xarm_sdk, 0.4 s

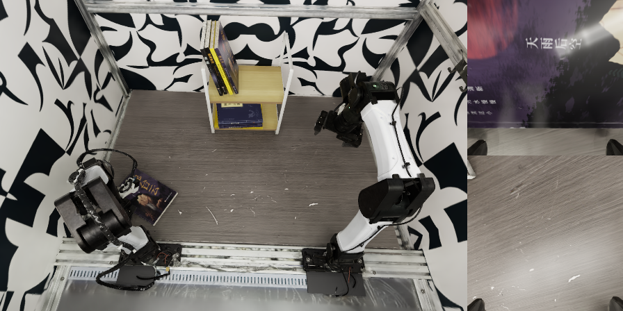R 346 -277 238, 17 4 -99, -37 -92 -10, 90. L 132 449 19, -20 8 -98, -45 -89 1, 89. Camera -125 38 904, 50 0 -86, 3 -100 2
right.set_servo_cartesian([345.6, -277.1, 237.9, -174.1, -7.9, -22.8])
right.set_gripper_position(844)
left.set_servo_cartesian([132.1, 449.0, 18.8, 179.1, 12.4, -27.1])
left.set_gripper_position(840)

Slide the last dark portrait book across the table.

right.set_servo_cartesian([345.8, -277.1, 238.0, -174.1, -8.0, -22.8])
right.set_gripper_position(845)
left.set_servo_cartesian([158.0, 441.7, 11.2, 180.2, 10.7, -28.8])
left.set_gripper_position(846)
